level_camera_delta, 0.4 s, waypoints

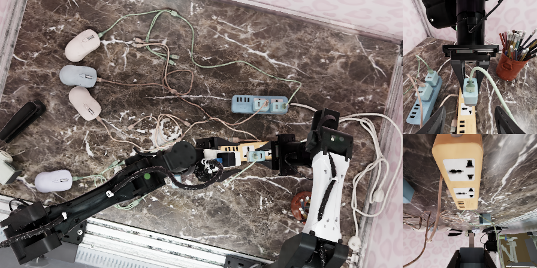R 164 1040 -13, -67 74 -4, 6 0 -100, 26. L 92 972 -17, 92 39 6, 6 0 -100, 60. Camera 1169, 1 100 4, 100 -1 0

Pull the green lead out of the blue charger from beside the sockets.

R500500500500500500474 L501502500500500500501
